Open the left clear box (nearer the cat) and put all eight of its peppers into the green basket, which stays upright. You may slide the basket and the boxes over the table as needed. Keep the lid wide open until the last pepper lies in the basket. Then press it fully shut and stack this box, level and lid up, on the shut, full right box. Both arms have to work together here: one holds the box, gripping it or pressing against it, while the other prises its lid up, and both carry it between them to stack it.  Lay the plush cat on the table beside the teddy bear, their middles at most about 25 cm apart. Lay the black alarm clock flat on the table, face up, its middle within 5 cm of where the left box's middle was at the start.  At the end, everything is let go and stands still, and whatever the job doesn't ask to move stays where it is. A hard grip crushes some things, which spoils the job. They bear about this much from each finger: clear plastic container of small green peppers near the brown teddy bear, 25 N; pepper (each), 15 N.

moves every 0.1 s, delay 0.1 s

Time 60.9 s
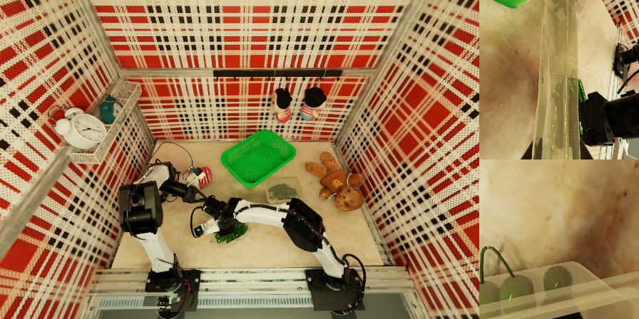C550 R475717325474596507465484592012 L463689348585552491536431437027

R509479498499500497500
R513456497497497498500
R515433497496495500500
R527423504495494502500
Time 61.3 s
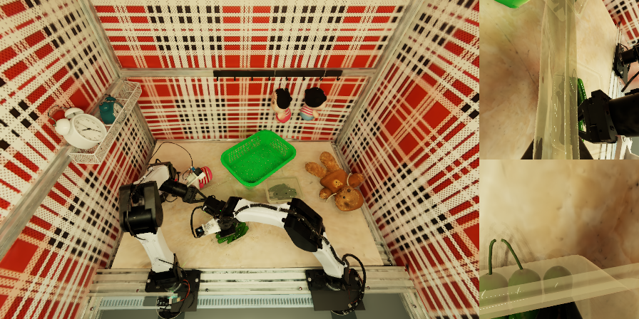C550 R478715324479598505463488592011 L463689348585552491536431437027

R540419512494495505500
R541435512495496504500
R533452508496497503500
R518472498497496502500
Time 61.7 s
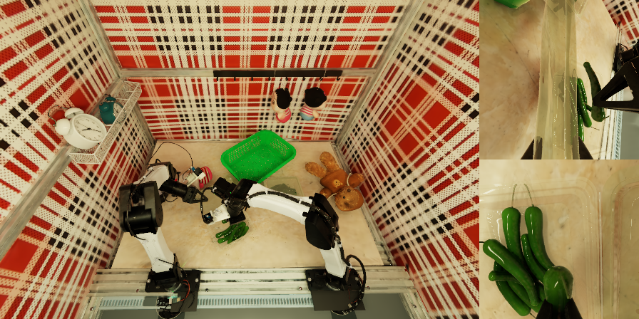C550 R488697330478597501463491592011 L463689348585552491536431437027

R507481492497495502500
R502481494498496504500
R500481496499497504500
R499481497500498505500
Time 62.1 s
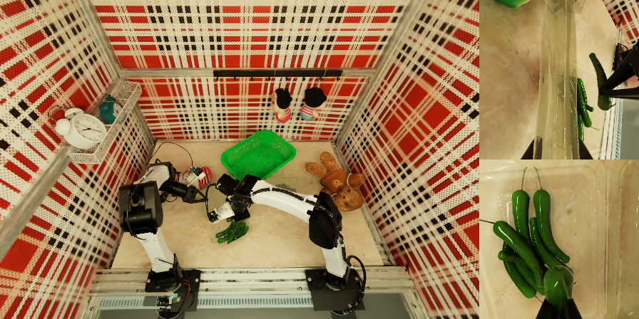C550 R492695329480598497461494592011 L463689348585552491536431437027

R498481497500498505500
R498481499501499505500
R498484499501499504500
R498489500
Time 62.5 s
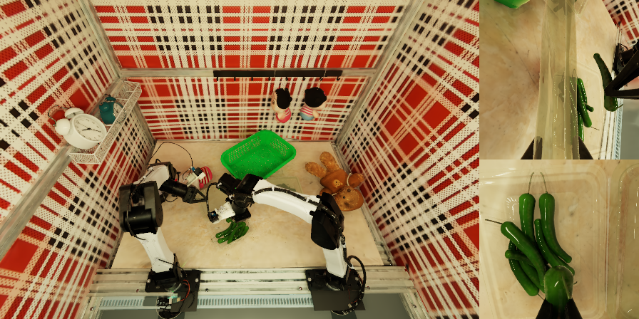C550 R492692328477597497459494591011 L463689348585552491536431437027

R499496501
hold
R500503500
R500503501
